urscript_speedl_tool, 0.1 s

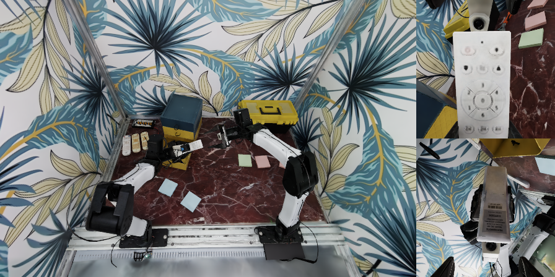R 37 648 477, -95 29 -13, 29 58 -76, 63. L -60 719 476, 77 34 54, 32 53 -79, 40. Camera 901, 4 80 60, 100 -5 0

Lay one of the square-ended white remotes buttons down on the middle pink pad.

speedl(in_tool([0.000, 0.000, 0.000, 0.00, 0.00, 0.00]), a=5) # right
rq_move(86) # right
speedl(in_tool([0.004, -0.002, 0.000, 0.00, 0.00, 0.00]), a=5) # left
rq_move(255) # left
